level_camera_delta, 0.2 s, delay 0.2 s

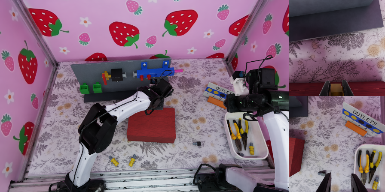R 350 610 365, -3 87 50, 100 0 5, 32. L 49 799 473, 4 89 45, 100 -1 -6, 16. Camera 874, 1 84 55, 100 -1 0

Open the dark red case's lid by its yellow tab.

R500500500500500500501 L497474488512500500496
